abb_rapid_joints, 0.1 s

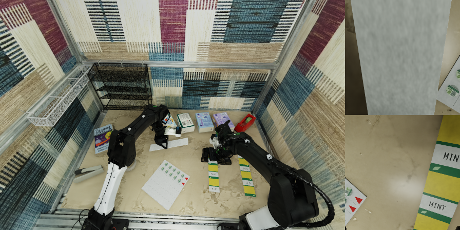R joints 17 87 64 -56 -15 15, 279 -178 101, 10 30 -95, 6 -95 -30, 92. L joints -25 138 130 -83 20 65, 395 60 75, -19 -30 -94, -98 2 19, 51. Camera -102 -1 834, 69 3 -72, 3 -100 -1
T_ROB_R: MoveAbsJ [16.7,87.0,64.1,-55.6,-14.9,14.9], vmax, fine, tool0;
T_ROB_R: g_MoveTo 91.8;
T_ROB_L: MoveAbsJ [-24.5,138.3,130.0,-83.5,20.3,65.4], vmax, fine, tool0;
T_ROB_L: g_MoveTo 50.9;

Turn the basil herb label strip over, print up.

T_ROB_R: MoveAbsJ [14.6,84.0,63.0,-49.4,-28.3,8.9], vmax, fine, tool0;
T_ROB_L: MoveAbsJ [-22.1,129.9,119.7,-76.8,35.3,60.4], vmax, fine, tool0;
T_ROB_L: g_MoveTo 45.1;
